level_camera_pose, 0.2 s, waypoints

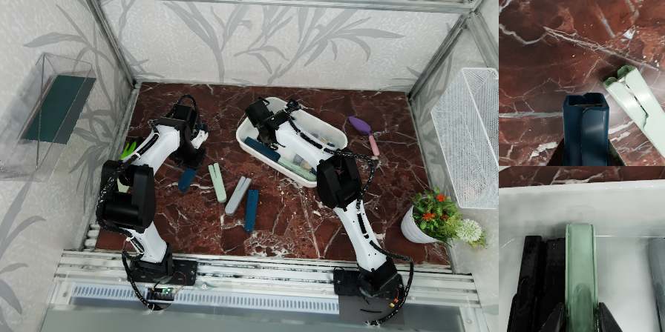R 127 889 622, 34 75 57, 82 6 -57, 25. L -175 877 477, 10 99 11, 93 -5 -37, 29. Camera 950, 1 88 47, 100 -1 0
R532722406534575557582506443025 L456719369510599511593495463029

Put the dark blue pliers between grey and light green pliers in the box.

R532728404537576554582501443038 L456713367510599511592495462018
